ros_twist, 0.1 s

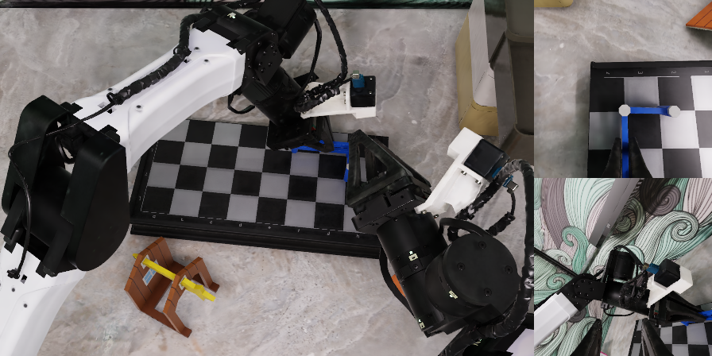R 303 -109 231, 93 35 10, 28 -52 -80, 34. L 413 -82 71, -6 -58 -81, -100 10 0, 5. Camera -24 -11 731, 50 1 -87, 1 -100 -1

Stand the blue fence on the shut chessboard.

right_twist: {linear: {x: 0.000, y: 0.000, z: 0.000}, angular: {x: 0.00, y: 0.00, z: 0.00}}
right_gripper: {position: 0.034}
left_twist: {linear: {x: -0.009, y: 0.003, z: -0.004}, angular: {x: 0.05, y: 0.04, z: 0.01}}
left_gripper: {position: 0.022}
